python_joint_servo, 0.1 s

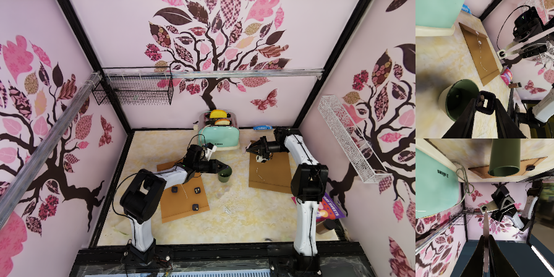R joints 2 139 127 -81 -79 87, 458 -122 209, -4 98 -19, -100 -4 0, 9. L joints -24 109 61 16 42 -35, 393 5 135, 31 -87 -39, -42 -49 76, 31. Camera -85 39 907, 65 5 -76, 8 -100 0
right.servo_j([0.038, 2.418, 2.210, -1.417, -1.380, 1.524])
right.gripper.move(0.009)
left.servo_j([-0.417, 1.895, 1.063, 0.280, 0.738, -0.603])
left.gripper.move(0.031)

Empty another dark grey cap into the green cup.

right.gripper.move(0.000)
left.servo_j([-0.413, 1.902, 1.075, 0.260, 0.758, -1.311])
left.gripper.move(0.020)
